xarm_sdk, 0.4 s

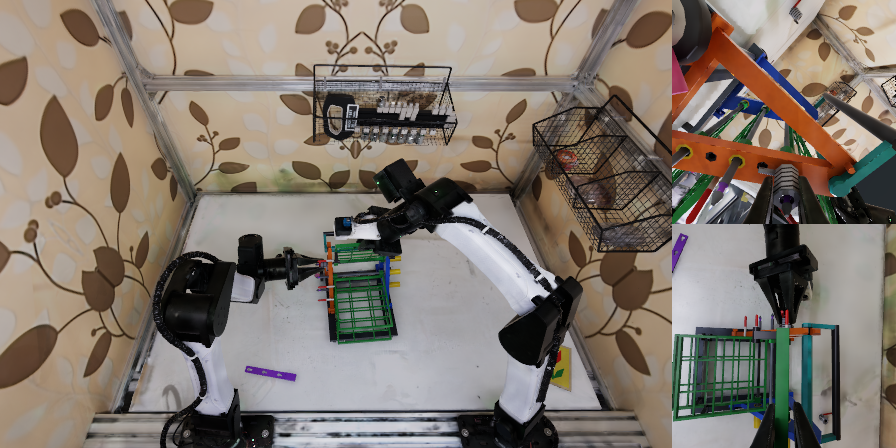R 332 6 264, 19 51 -84, 96 9 28, 12. L 365 110 127, 19 -98 -11, 69 5 72, 16. Camera -130 63 898, 63 0 -77, 0 -100 0
right.set_servo_cartesian([331.5, 6.4, 263.6, 161.7, -28.4, 104.3])
right.set_gripper_position(107)
left.set_servo_cartesian([365.5, 110.0, 126.9, 99.0, 43.2, 17.1])
left.set_gripper_position(149)

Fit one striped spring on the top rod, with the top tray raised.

right.set_servo_cartesian([331.6, 6.4, 263.6, 161.7, -28.4, 104.3])
right.set_gripper_position(104)
left.set_servo_cartesian([367.7, 107.7, 126.9, 99.4, 43.6, 17.8])
left.set_gripper_position(0)
